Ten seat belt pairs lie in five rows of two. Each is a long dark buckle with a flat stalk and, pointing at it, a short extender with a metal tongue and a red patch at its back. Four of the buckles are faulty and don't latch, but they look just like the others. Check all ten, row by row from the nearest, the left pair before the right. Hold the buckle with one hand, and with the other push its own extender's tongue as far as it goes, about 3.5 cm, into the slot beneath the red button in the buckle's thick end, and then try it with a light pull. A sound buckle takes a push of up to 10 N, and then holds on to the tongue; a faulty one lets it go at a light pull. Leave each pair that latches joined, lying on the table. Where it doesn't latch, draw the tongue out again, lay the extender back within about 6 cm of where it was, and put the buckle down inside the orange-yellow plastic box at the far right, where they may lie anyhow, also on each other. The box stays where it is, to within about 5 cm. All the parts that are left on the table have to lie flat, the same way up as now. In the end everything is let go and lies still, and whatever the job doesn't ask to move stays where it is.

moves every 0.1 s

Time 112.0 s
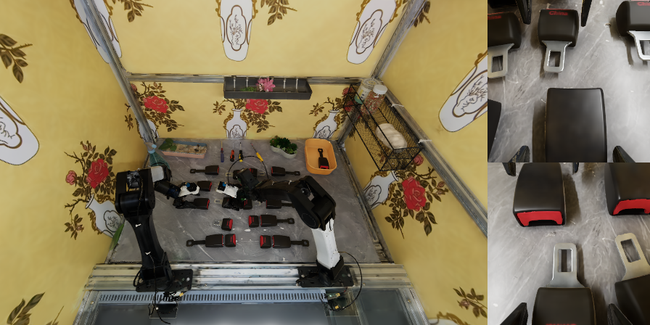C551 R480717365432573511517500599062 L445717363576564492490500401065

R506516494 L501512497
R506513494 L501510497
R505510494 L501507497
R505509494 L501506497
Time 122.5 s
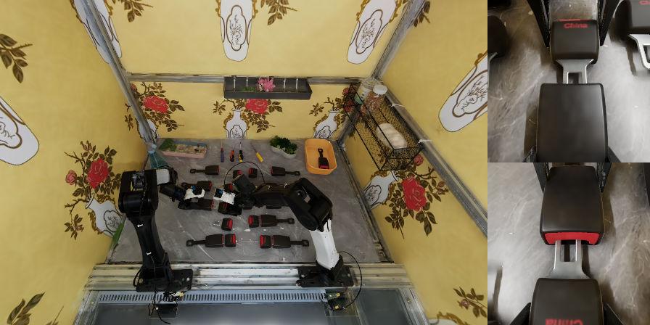C551 R477721358433574506513504599051 L451720362575565491487501401048

R502504500 L500502502
R502504500 L500502502
R502504500 L500502502
R502504500 L500502502
R502504500 L500502502
R502504500 L501501502
R502504500 L501501501
R502504499
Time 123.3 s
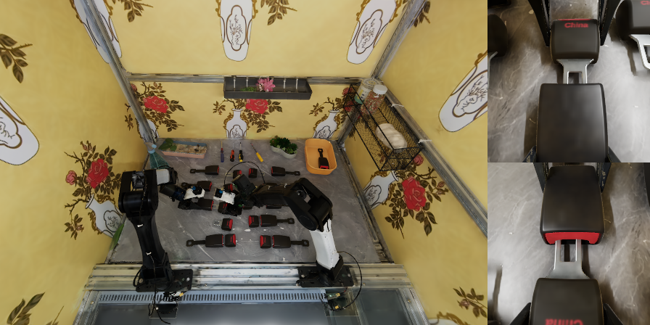C551 R477721358433574506513504599051 L451720362575565491488500401048

R502504500
R502504499
R502504499
R504502500 L498500501
R506500500501500499490 L496499501500500499490
R509496501502500500490 L493498501
R513493502 L490496501499501498490
R514492502 L490496501
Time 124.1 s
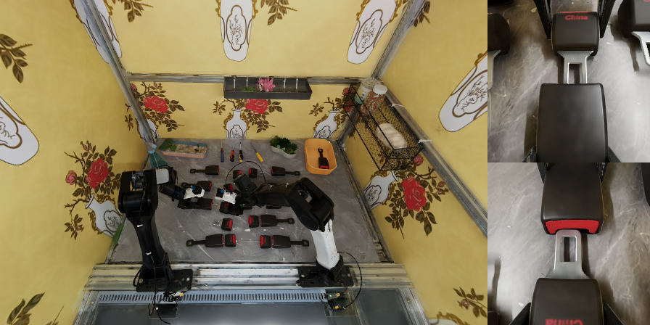C551 R479721358434575506513504599051 L450720362575566492488501401048

R511491502502500502490 L492497500
R507494502503499502490 L499498491494501496515
R504497501503498503490 L504499486492501495515
R501499501503498503490 L504497486492501495512
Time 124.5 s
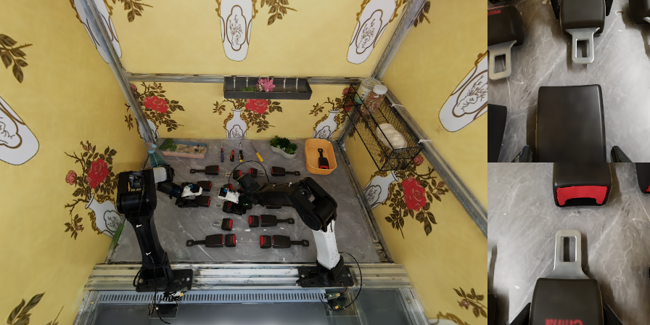C551 R482721359435575507514504599051 L447719366573568496488507401061

R500500501503498503490 L504495486491501495500
R500500500502499503515 L504483486491500495500
R500499500502499502515 L504471486491500495500
R500497501502499502513 L502459486491499495500
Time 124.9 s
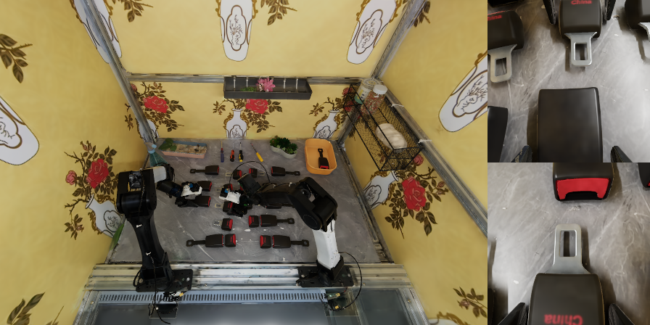C551 R483722359435576506514504599064 L447717366574567494487506401061

R496493501503499503500 L501447487493498495500
R496492501503499503500 L501454487493498496500
R496479501503499503500 L495463487492495495500
R496466501503499503500 L490473486491492495500
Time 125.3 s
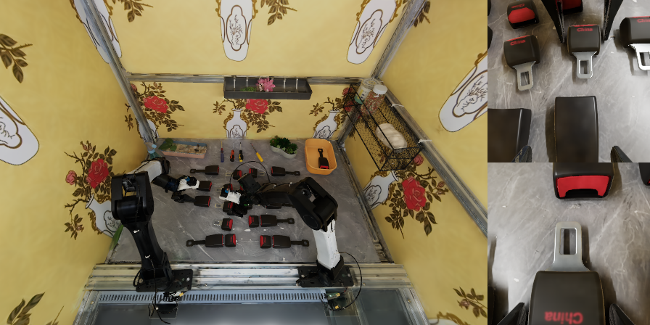C551 R484721359436577506514504599064 L445706367573568498489508401061

R491452502503499503500 L483480487490488494500
R484440505504499505500 L481482489492486494500
R482445507505498505500 L487485488492489494500
R473458505503498502500 L490490488491489494500
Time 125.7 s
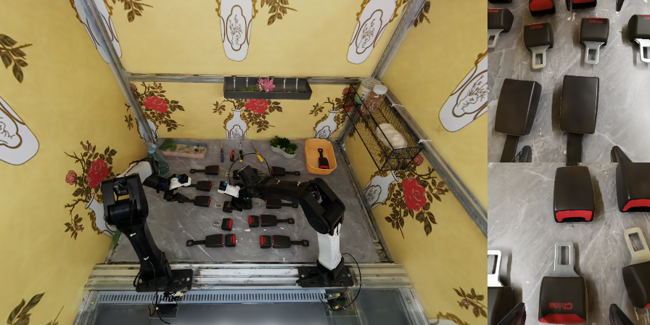C551 R483708361436576507515503599064 L437702367573568506501508400061

R463471501502498499500 L490493489492489494500
R458479499501498498500 L490494489492489494500
R455493499499499496500 L489494491494489494500
R457505499498500494500 L490494492495490494500
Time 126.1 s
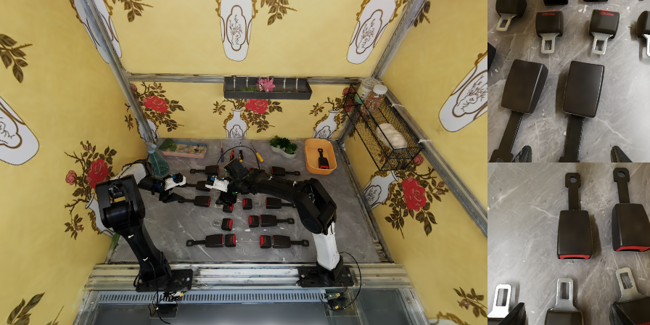C551 R470700362438578507512500599064 L431702367573567513512506401061

R458508501498500493500 L492495492495490494500
R464506500499500495500 L495495492495492494500
R469503499499500496500 L497495492495493494500
R474503500 L499495492495494494500
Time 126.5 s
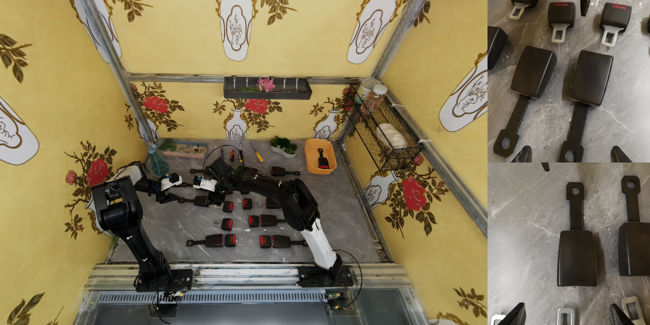C551 R460702363444582506512501599064 L427703368572567518519506402061

R475504500499501498500 L499495491495494494500
R477505499 L500495491495495493500
R479504498 L502494491495495493500
R481503498500499500500 L503494491495496493500
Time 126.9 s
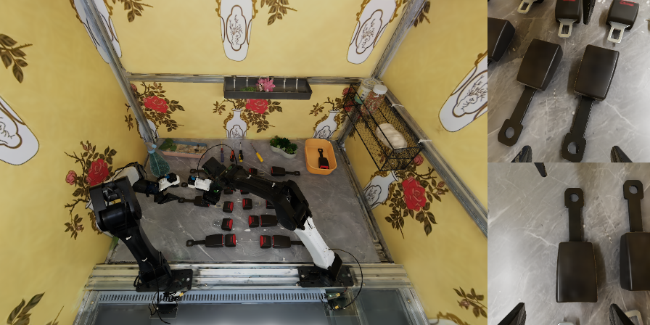C551 R456703363447585506513502599064 L425703368571567521523506403061

R481502498 L504495490495496494500
R482501499 L505494490495497494500
R482503498 L505494490495497494500
R481503498500499502500 L504494490495497494500
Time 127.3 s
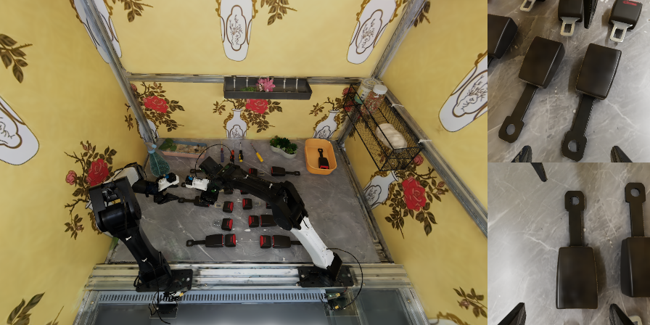C551 R454703364448585505513502599064 L424703368571567522525506403061

R481502498 L504494490495497494500
R484502497 L505494490495498494500
R487501497 L506494490495498494500
R487501498501499503500 L507494490495498494500
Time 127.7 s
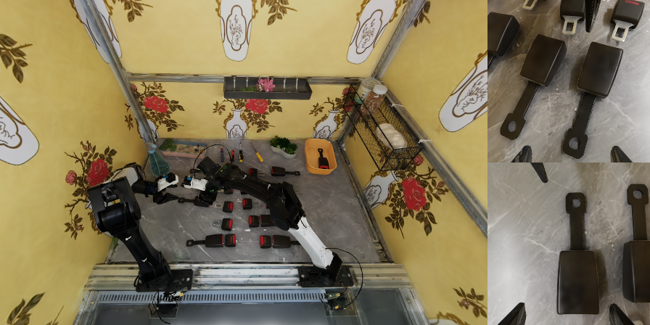C551 R453704363449586505513502599064 L424703369570567523526506404061

R487500499501499503500 L507494490496499494500
R487501499501499503500 L507494490496499494500
R488501498501499503500 L507495490496499494500
R491500499501500503500 L505496491496499495500
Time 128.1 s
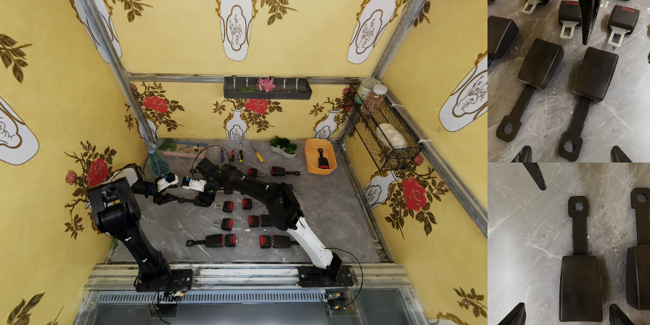C551 R451704363449586505512502599064 L425702367573565522527503404061

R494498501501500503500 L504498494497500497500
R496497502 L502499497
R499499502
hold
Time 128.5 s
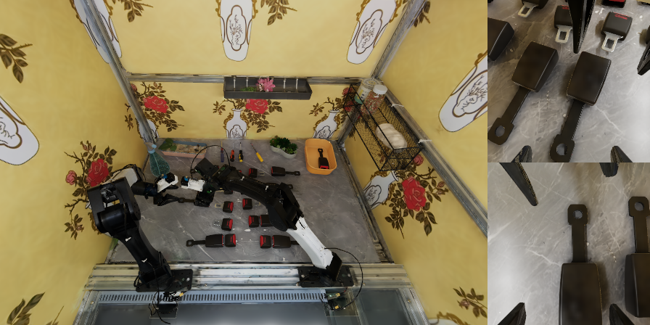C551 R449704363447584506512501599064 L426702366574564521527500404061

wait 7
R501501498
R500505501
R500510504500499500500
R500520508
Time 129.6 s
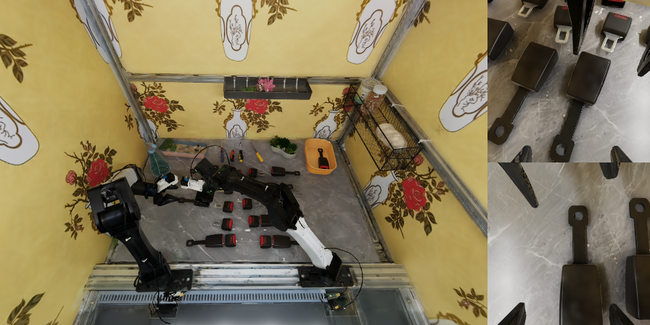C551 R449704363446584505512501599064 L426702366574564521527500404061

R499529510501498501500
R500526509
R501526507
R499520505
